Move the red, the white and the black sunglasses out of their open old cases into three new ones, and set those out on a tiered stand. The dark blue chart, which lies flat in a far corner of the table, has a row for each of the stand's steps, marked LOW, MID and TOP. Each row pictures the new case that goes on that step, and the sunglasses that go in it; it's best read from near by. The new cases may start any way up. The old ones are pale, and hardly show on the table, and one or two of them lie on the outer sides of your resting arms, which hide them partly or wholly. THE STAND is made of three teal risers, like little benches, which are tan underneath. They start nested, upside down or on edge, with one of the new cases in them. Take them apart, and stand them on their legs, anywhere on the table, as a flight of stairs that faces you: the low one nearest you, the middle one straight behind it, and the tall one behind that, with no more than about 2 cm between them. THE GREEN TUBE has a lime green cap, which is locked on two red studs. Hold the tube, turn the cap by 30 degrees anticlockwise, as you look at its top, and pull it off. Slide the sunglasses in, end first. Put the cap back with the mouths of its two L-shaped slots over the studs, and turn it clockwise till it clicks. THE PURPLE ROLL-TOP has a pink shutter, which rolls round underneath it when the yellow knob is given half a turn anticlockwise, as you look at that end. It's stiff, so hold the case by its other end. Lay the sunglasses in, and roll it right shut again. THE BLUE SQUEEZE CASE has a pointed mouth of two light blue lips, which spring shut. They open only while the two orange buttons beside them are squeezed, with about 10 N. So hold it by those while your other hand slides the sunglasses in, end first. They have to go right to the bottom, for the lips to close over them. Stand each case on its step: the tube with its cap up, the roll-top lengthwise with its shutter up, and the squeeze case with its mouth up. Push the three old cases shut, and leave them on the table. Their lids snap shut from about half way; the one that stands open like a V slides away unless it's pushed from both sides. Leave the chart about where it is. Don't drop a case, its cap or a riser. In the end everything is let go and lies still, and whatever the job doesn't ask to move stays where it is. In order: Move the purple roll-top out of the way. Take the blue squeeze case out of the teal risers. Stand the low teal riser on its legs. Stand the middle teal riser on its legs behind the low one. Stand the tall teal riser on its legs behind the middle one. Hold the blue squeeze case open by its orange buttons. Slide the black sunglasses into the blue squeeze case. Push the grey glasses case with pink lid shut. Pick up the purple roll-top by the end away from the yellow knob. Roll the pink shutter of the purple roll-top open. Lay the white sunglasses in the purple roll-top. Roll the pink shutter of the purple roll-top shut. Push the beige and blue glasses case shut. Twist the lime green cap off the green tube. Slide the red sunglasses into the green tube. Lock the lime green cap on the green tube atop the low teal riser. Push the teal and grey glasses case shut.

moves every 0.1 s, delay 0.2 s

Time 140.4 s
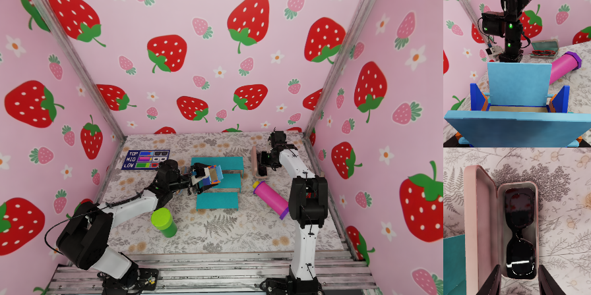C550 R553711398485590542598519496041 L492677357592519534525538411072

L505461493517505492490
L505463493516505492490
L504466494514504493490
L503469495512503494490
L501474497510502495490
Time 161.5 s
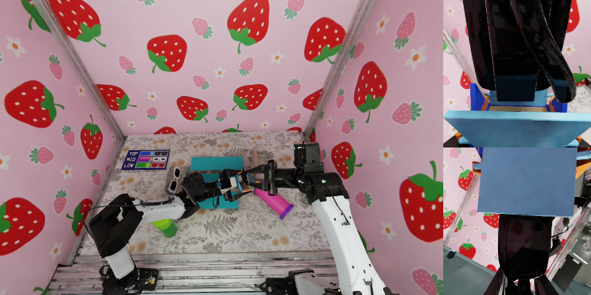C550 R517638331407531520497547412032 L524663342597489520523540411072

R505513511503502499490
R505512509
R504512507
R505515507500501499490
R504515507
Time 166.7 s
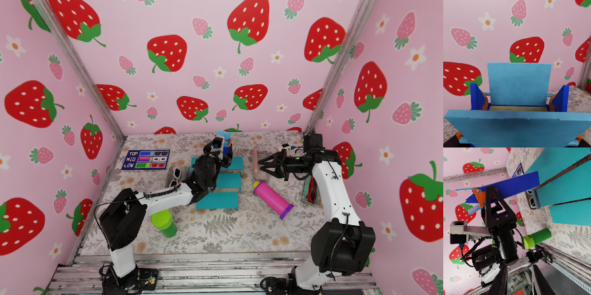C550 R535658360412540526536591481011 L498661391518501598598506482072

R499526547542483479500 L485525518494485498490
R499526547542482479500 L490518508496491499490
R499527547541482479500 L494509504497494499490
R499529547541481478500 L496500502498496499490
R498531546540481478500 L497495501
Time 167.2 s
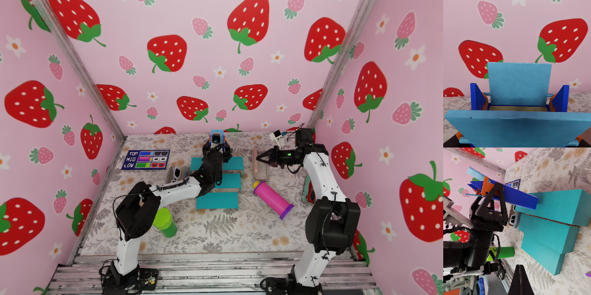C550 R536670378416545529554575538000 L493670398500507600600503500072

R497532547540481478500 L498495501
R497534547539481478500 L498497501
R497536547538481478500 L498498500
R497538546537481478500
R496540542533483480500
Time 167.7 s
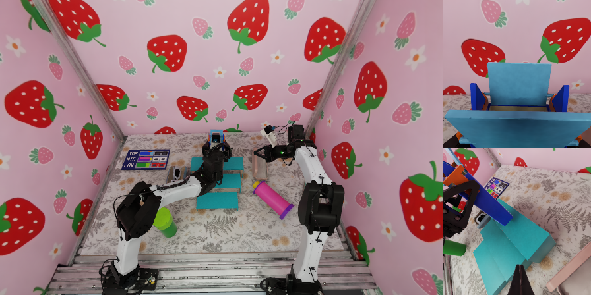C550 R536683394420550533553535577000 L492669398498508600600502502072

R495541539528485482500
R494540528520489487500 L500497500
R494537520513492491500 L500496500
R495526511507495494500 L500496500
R495517507503497496500 L500497500
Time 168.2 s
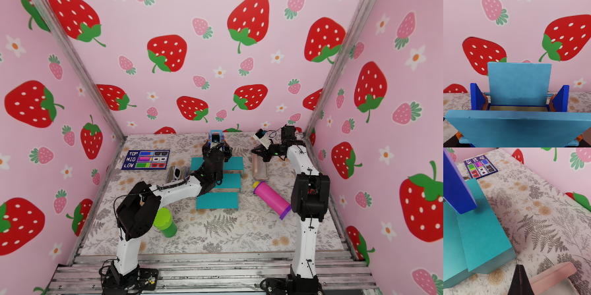C550 R535696405422552535544505590000 L492669398497509600600502503072

R494512504501498498500 L500498499
R494509503 L500498500
R494508503 L500498499
R494509502 L500498499
R495508502 L500498500
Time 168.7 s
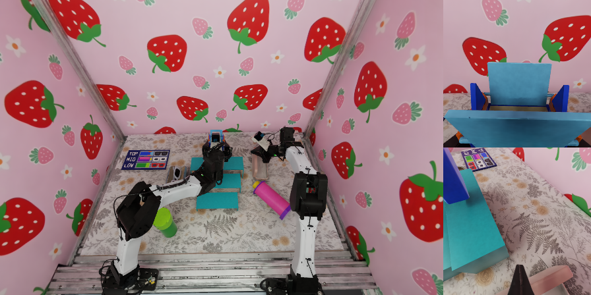C550 R535699406423552536542500591000 L492669398497508600600502503072

R497506501 L500498500
R499502501 L500498500
L500498500
L500498500
L500498499
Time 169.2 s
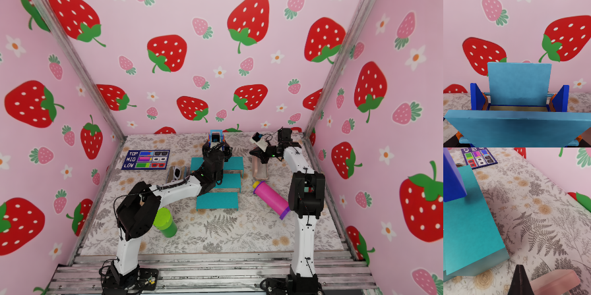C550 R534701406423553535541500591000 L492669398497508600600502503072

L500498500
L500498500
L500498500
hold
L500498500
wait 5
L500504499501501499490
L500509500
L500512499
L500518499
L499524499
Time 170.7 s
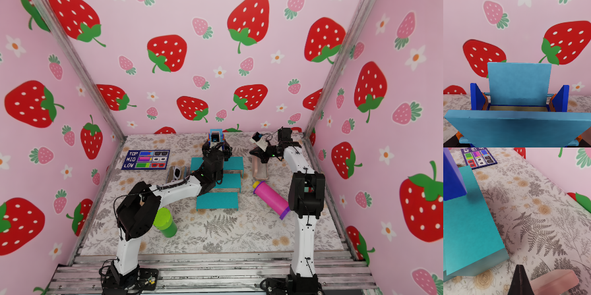C550 R534701406423553535541500591000 L492667398497505600600499503072

L500526499498501503490
L500528500497501503490
L500530500496501504490
L501531501496501504490
L501531501496501505490
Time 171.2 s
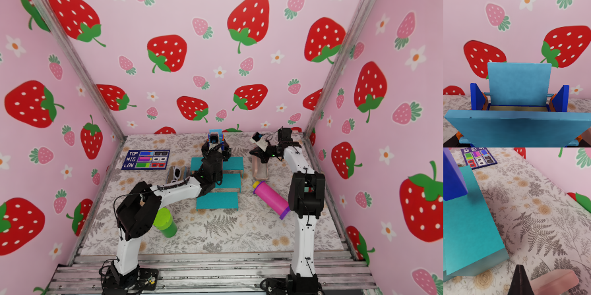C550 R534701406423553535541500591000 L492668398497504600600497503072

L501530501496501505490
L501530501495501505490
L501531501495501505490
L501531501495501505490
L501531501495501505490
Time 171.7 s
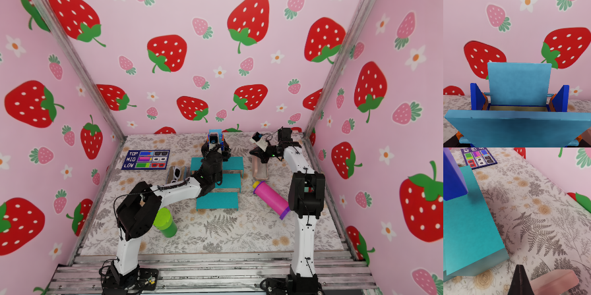C550 R534701406423553535541500591000 L492668398497503600600497503072

L502528501495501505490
L501520501496500504490
L501509501
hold
hold
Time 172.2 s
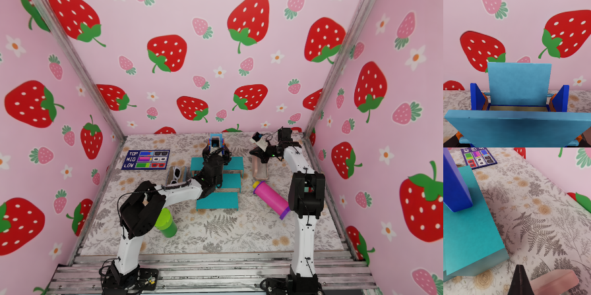C550 R534701406423553535541500591000 L492676398498507600600501502072

hold
L499499500500500500526
L500499500500500500526
L500500500500500500522
hold
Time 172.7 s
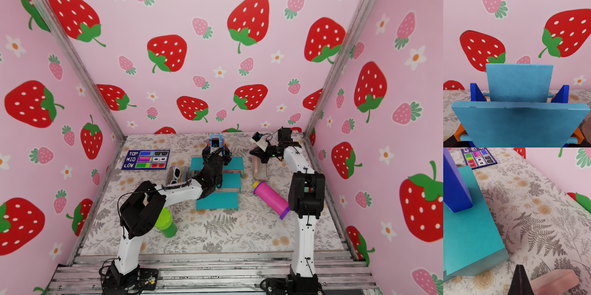C550 R534701406423553535541500591000 L492675398498507600600501502095

hold
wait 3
R501509499500498500500 L499500494
R501518499500497499500 L498499488
R502521499500497500500 L498499482
R502520500501497500500 L498498478
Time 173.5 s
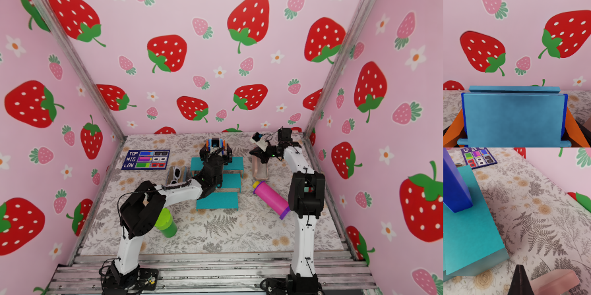C550 R534704406423554533541501591000 L492676397498507600600501502096

R502515500502498500500 L499494476501499499500
R501513499502498500500 L499493475
R501510499 L498494472
R501509499 L497496469500499500500
R506510498 L497495476
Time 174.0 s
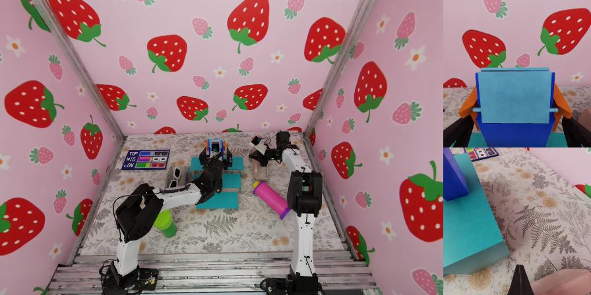C550 R534708406422554532539501592000 L492676389498508600600502502096

R511510497 L497495484
R515511496500499500500 L496497492
R518512496 L496501494
R522514495 L496502495
R526516495 L496501495
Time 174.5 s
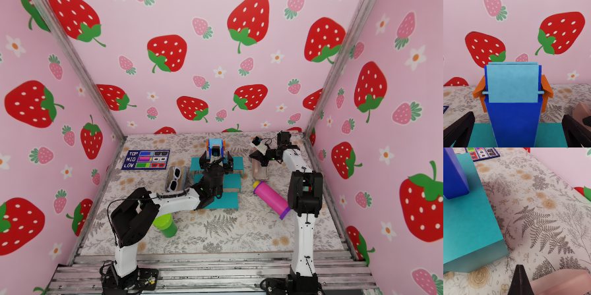C550 R535708406421552532537499593000 L493674385498507600600502501096

R530521495498500499500 L497500496
R531525495497500498500 L498498497
R529530495497501498500 L500498498
R526533495496501497500
R516520493495500498500
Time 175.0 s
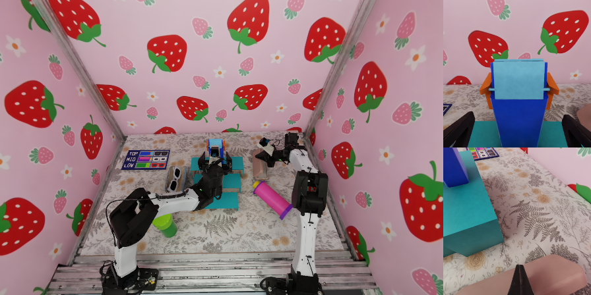C550 R546711406421551534538499592000 L491674385497507600600502503096

R509504492495499499500
R504485495
R503480498
R502482498
R502482499
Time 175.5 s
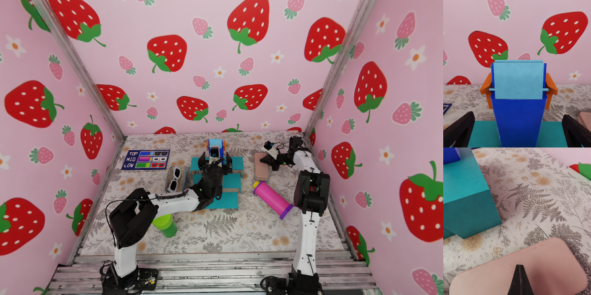C550 R549714404421554530538504592000 L492674384497507600600502503096

R503479501503500499500
R503479502504500499500
R503480501503500499500
R503478501504500499500
R503477502504500499500
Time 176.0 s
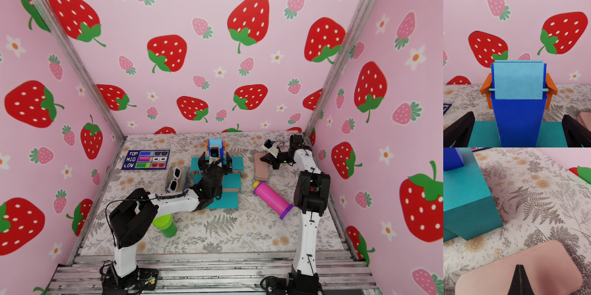C550 R549712404421554530538505592000 L492674384497507600600501503096

R503479501504500499500
R503479502504500499500
R503481501504500499500
R503481502504500499500
R503481501504500499500
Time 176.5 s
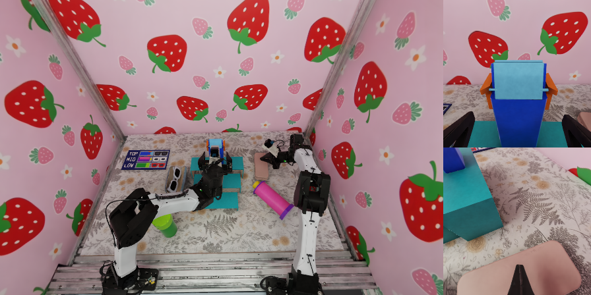C550 R549711405421554530538505592000 L492674384497507600600501503096

R503482501504500499500
R503484501504500499500
R503487501503500499500
R502493501
hold
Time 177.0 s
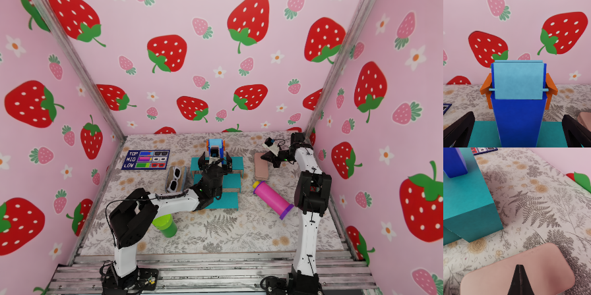C550 R550707405422553532538501592000 L492674384497507600600501503096

R500503499
R500503499
R500503500
R500503500
R500502500
R500502500
R500502500
R500502500
hold
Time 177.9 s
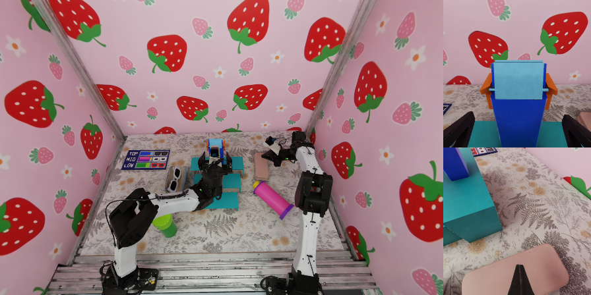C550 R550706405422554532538501592008 L492674384497507600600501503096

R500502500
R500502500
hold
R500502500
hold
R499502500
R501491494500501501540
R503480488500501501540
R509467474502504503540
R515454464506505504540
R520452448508507506540
R522453442510508507530
R521465431509509509514
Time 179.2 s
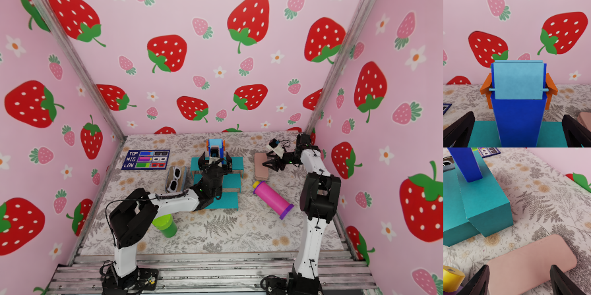C550 R556697390423552537544502590087 L492674384497507600600501503096

R520473427508510511505
R520481424509510511500
R520486424511510511500
R519495424513510509500
R517502424514509508500
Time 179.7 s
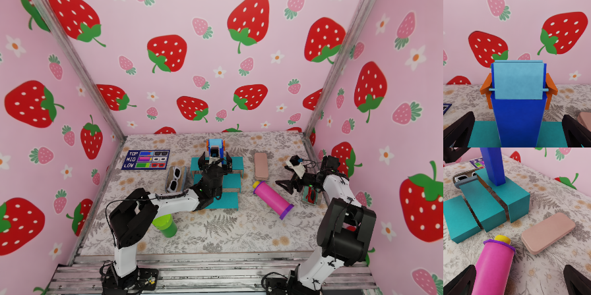C550 R567690361426544552559503581096 L492674384497507600600501503096

R513512437513508506500
R509519448511507505500
R502526464509505505500
R499530474507504504500
R494528485505501505500
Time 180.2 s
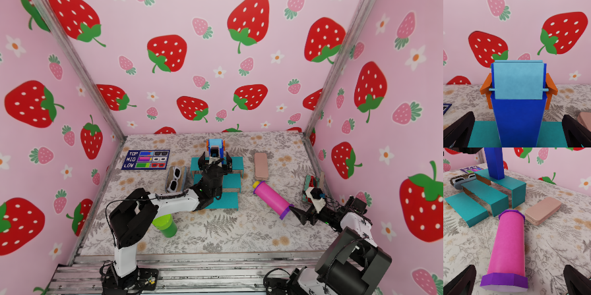C550 R577697336435534568572498569096 L492674384497507600600501503096

R492526491503500506500
R492515496503499505500
R494506498503500504500
R496500499503500503500
R495499499503500504500
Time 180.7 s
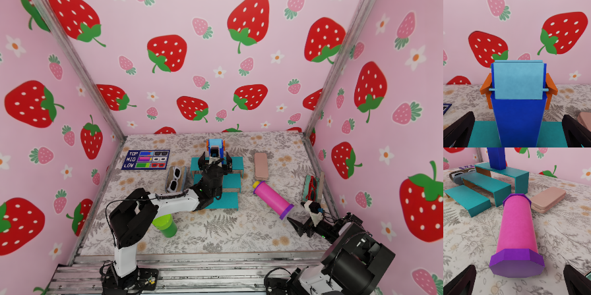C550 R576706333436532570573498568096 L492674384497507600600501503096

R494499498502500505500
R494499498501500505500
R495499498501500505500
R497499499500500503500
R498500499
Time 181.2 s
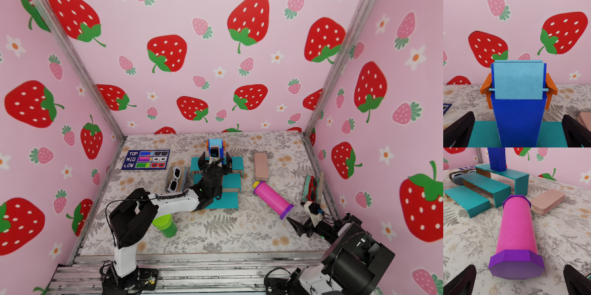C550 R575706332435529570573498568096 L492674384497507600600501503096

hold
hold
hold
R499505504500501500500
R499510508501501499500
R498512509
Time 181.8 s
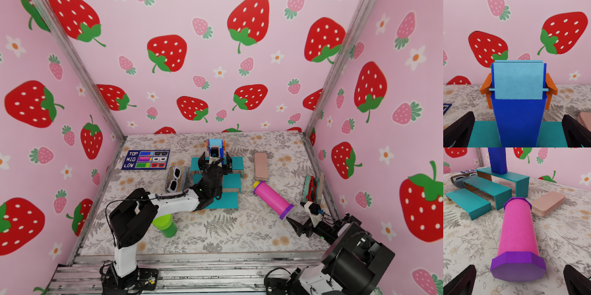C550 R575706332435528571573499568096 L492674384497507600600501503096

R497511511
R497508510
R498507509501500498500
R500506509
R500507509
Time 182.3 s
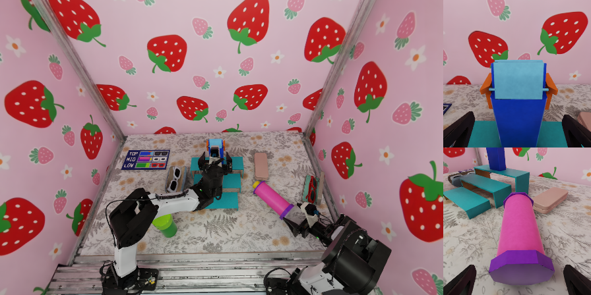C550 R573711334435527571574501567096 L492674384497507600600502503096

R499508508
R499508507501500497500
R499508508501500497500
R499508508502500496500
R499508508501500496500
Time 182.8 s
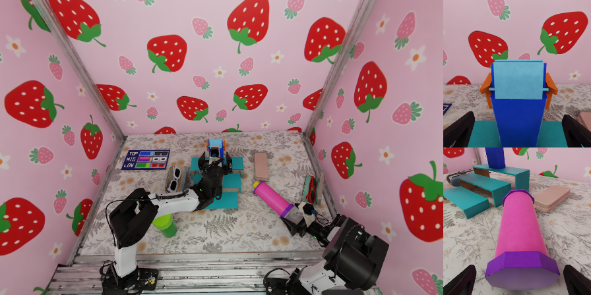C550 R572714335435526571574502567096 L492674384497507600600502503096

R500508509501500496500
R500508508501500496500
R499509506500500497500
R499508505500500497500
R501505505500500496500
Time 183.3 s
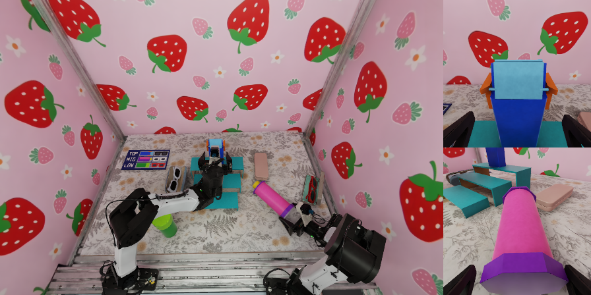C550 R570717336434526571574503568096 L492674384497507600600502503096

R502503505500500496500
R502502504500500496500
R502502504500500496500
R502502504500500496500
R503502504500501496500
R503502504501501496500
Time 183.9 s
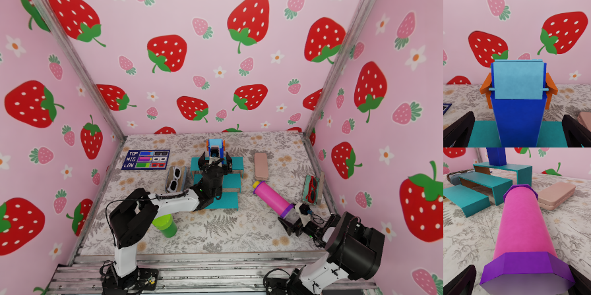C550 R569718336434526570573503568096 L492674384497507600600502503096

R503501503501501497500
R501500501
R500500500
hold
hold
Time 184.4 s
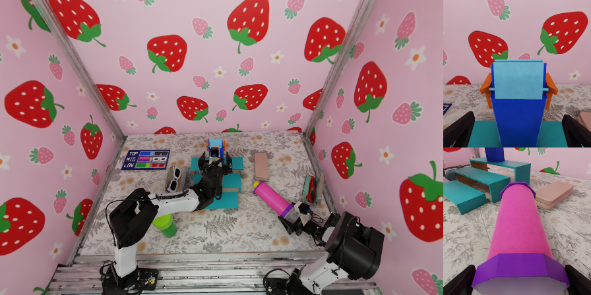C550 R570718338435528571574500567096 L492674384497507600600502503096

hold
R499500499500500500460
R499500499500500500460
R500499500500499500460
R500499500500500500460
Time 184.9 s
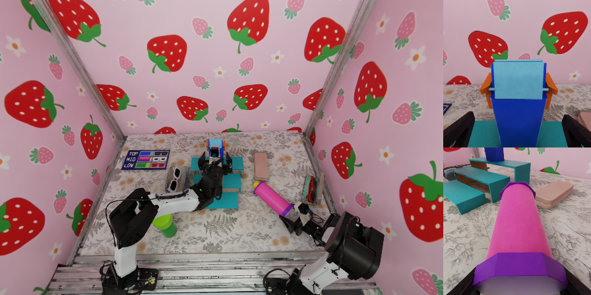C550 R570718337435528571574500567080 L492674384497507600600502503096

R500499500500500500460
R498491497497500503490 L499489497503505503490
R496482495495499504490 L499479495505510506490
R495468496495499504490 L496471491508514508494
R496457499498498504490 L494457488511517507500
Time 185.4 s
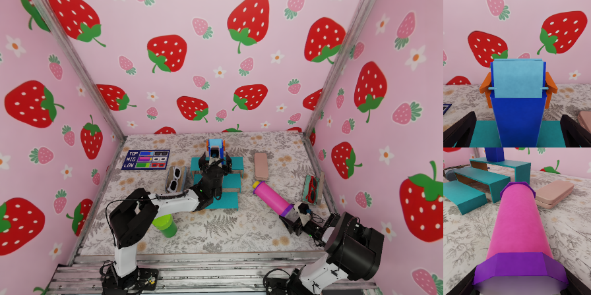C550 R569716336435530570574503567080 L492677383502508600600507497087

R493452504501494503490 L490447487514520506500
R489452508502490503490 L489445486515522507500
R478450517504482502490 L489447482516527510500
R469445523507476502490 L489449477518531513500
R458442527510470502490 L486451472519534516500
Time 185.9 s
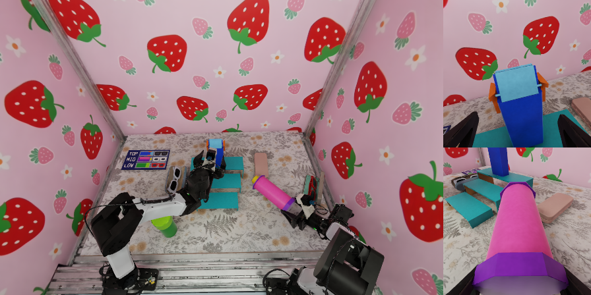C550 R567701340431531565569501573080 L488668379523502597595519477087

R451443528510467504490 L484451468521537517500
R442447523509466507490 L485454464521539518500
R436447518510466509490 L486462461521540519500
R433450510510468511490 L489471459520541521500
R432451506510470512490 L490481457519542522500
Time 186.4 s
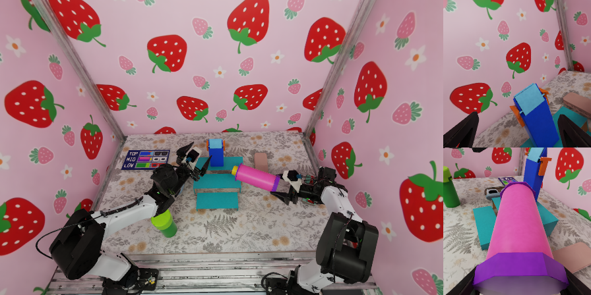C550 R545680354409528529526485595080 L476651371562490578572546448087

R439459500508475512490 L489487455518543523500
R446465498507478512490 L488487453519543522500
R462477496504485511490 L488487453521542520500
R474485498502490510490 L487491454521540519500
R487490497499495509490 L490501459519535517500
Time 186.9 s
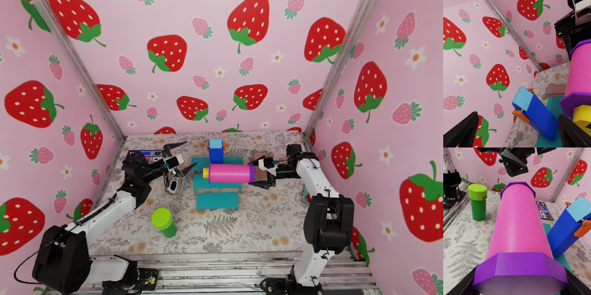C550 R523670355403523501495475597080 L469648363589498546535569436087

R494488501499498509490 L491511466517529514500
R498487502499500509490 L497526475512523511500
R499486502499500509490 L499537483507518508500
R499486502499500508490 L503539487504512505500
R499487502499500508490 L504536489502509503500
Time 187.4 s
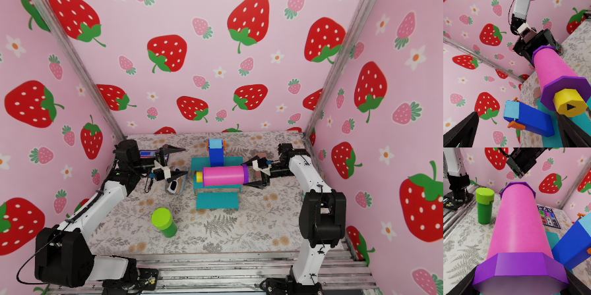C550 R520671354403522497491475596080 L467655354598511515499584446087

R499488503499500507490 L503521489502506501500
R499491502499501506490 L501510491500504500500
R500494501499501504490 L501501492500503499500
R500497501 L500498492499503499500
L500498492499503499500
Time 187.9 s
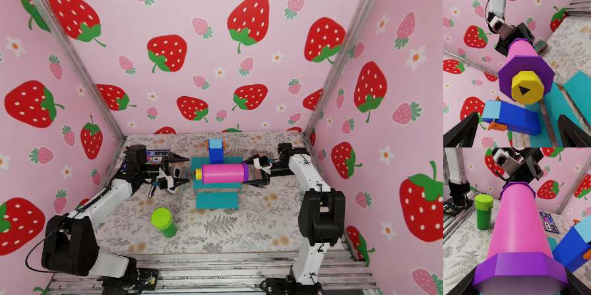C550 R520668355401516497493475597080 L467663354598514512495585448087

L500497492499503499500
L500497493499502499500
L500497495
L500497496
L500497497
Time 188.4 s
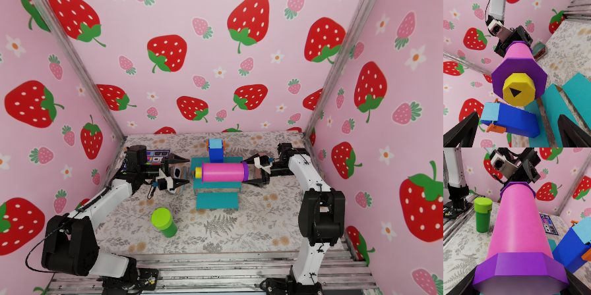C550 R520668355401515497494476597080 L467663353599513510494585447087

R500498498 L500497498
R500498498 L500498499
R500498498
R501498499
hold
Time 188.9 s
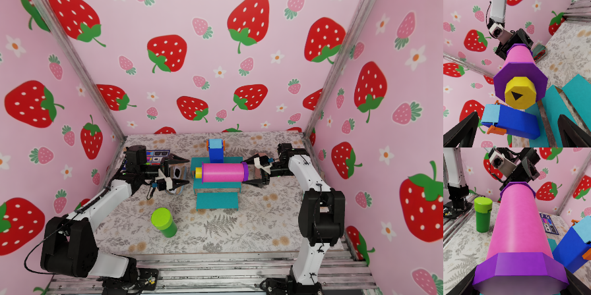C550 R520668355401515497494476597080 L467663352599513510494585448087

hold
hold
L509499501500499499500
L516498502
L517497503502498499500
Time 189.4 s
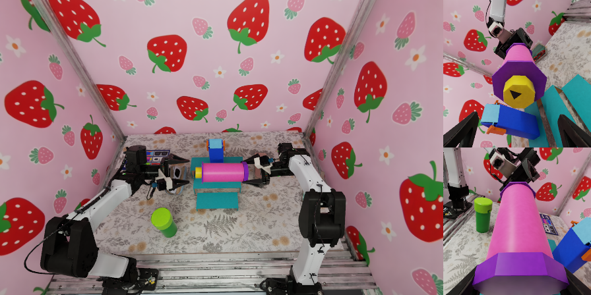C550 R520668355401515497494475597080 L468663351599512509494585447087

L514497508503497499500
L511499510503496499500
L511501509502496500500
L508502509502496500500
L507504510501496501500
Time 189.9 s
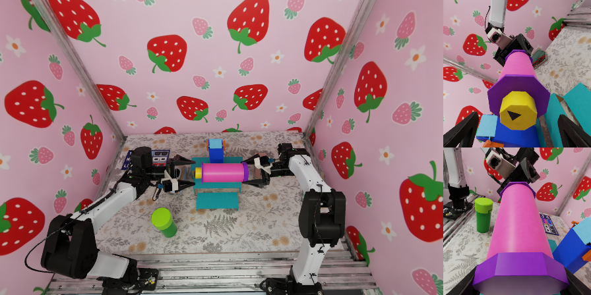C550 R520668354401515497493476597080 L475662350599510507495585447087

L506505510501496501500
L508506509500497501500
L509507509
L508508509
L505508510500497501500
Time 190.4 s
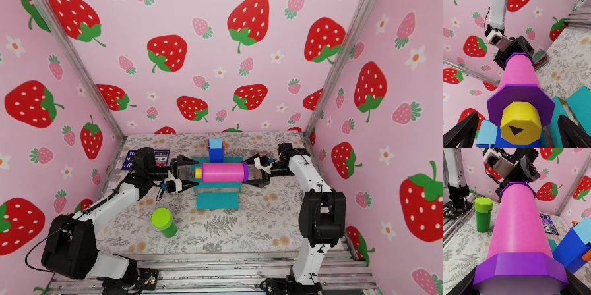C550 R520668355401515497493475597080 L478662349599510507495585448087

L502508511500497501500
L501508511500497501500
L501507511500497501500
L501506510500497501500
L500505509500497501500
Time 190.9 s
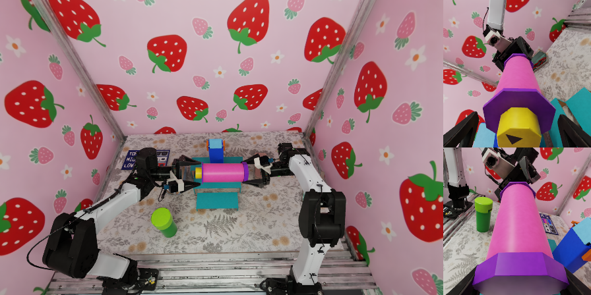C550 R520668355401515497493475597080 L479663350599511507495585447087

L500501506
L500499504
L500498502
L500498501
L500498501
